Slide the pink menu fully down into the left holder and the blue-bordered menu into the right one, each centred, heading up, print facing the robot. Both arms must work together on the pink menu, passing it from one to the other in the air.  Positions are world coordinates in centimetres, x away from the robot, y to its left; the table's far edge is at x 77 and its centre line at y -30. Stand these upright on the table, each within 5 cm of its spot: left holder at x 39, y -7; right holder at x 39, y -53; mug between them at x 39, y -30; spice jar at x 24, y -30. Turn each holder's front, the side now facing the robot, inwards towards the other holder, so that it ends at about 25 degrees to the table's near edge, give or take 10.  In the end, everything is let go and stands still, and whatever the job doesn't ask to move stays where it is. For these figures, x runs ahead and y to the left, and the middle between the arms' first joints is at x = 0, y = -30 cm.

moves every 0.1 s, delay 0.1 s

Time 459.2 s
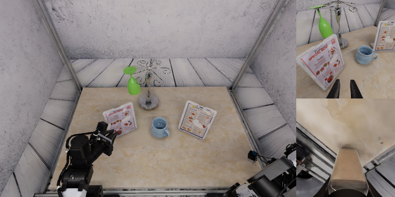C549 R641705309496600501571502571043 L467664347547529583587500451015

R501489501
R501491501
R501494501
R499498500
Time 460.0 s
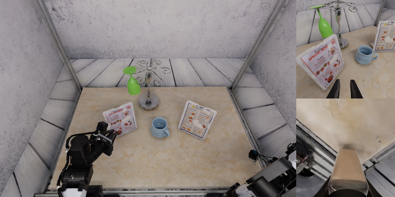C549 R641703309497600501571501571043 L467664347547529583587500451015

R493499507500502500490
R484499514501503500490
R473500522501505500490
R465502524500507501490
R461505523499510503490
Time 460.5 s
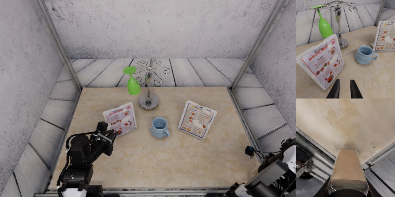C549 R637701315500600503570498571043 L467664347547529583587500451015

R459507520498512503490
R458507519499514503490
R458506518499514502490
R470505511499513502490
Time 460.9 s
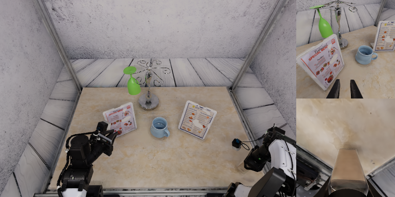C549 R624701323499600503573498569043 L467664347547529583587500451015

R470506510498513502490
R467506509498513502490
R459506512498512501490
R471506507499511501490
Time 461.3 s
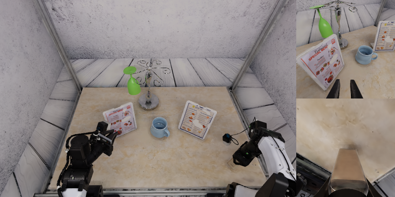C549 R613701328499600503577499564043 L467664347547529583587500451015

R471506505499512501490
R468506505499513500490
R459506507499511500490
R470506506500510500490
